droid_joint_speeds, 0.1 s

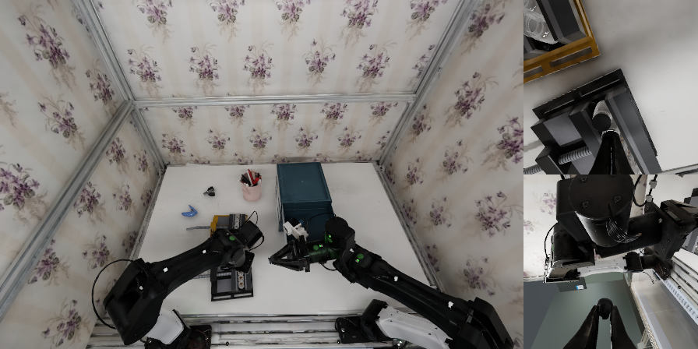R joints 38 61 34 12 -55 83, 143 -7 258, -8 99 -13, -5 -13 -99, 10. L joints -46 87 56 -50 -6 -23, 210 109 70, 19 -3 -98, -38 -93 -4, 0. Camera -114 34 904, 66 -2 -75, -5 -100 -2

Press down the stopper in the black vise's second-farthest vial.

[-0.03, 0.01, 0.02, 0.00, 0.00, -0.04, 1.00, 0.00, 0.00, 0.00, 0.00, 0.00, 0.00, 1.00]
